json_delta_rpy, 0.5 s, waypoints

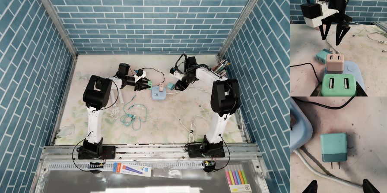R 414 -193 58, 21 28 -94, 79 -61 0, 61. L 400 7 98, -8 -98 -18, -100 7 4, 41. Camera -157 50 930, 49 -2 -87, -2 -100 1

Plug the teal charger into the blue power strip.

{"right": {"position": {"x": -0.9, "y": -0.4, "z": -6.9}, "rotation": {"roll": -1.0, "pitch": 0.3, "yaw": 0.6}, "grip": 0.67}, "left": {"position": {"x": 5.0, "y": -2.5, "z": 1.0}, "rotation": {"roll": -0.1, "pitch": -1.1, "yaw": 0.3}, "grip": 0.00}}
